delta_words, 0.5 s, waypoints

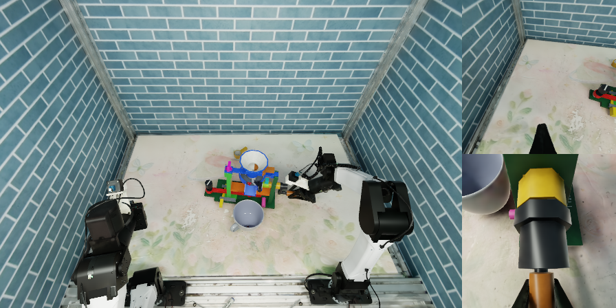R 251 825 470, -70 71 9, 13 1 99, 22. L -285 607 310, -19 51 84, 98 0 22, 0. Camera 903, 1 77 64, 100 -1 0

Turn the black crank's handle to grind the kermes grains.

R right 2 down 1 away 1 tipnear 1 close 10
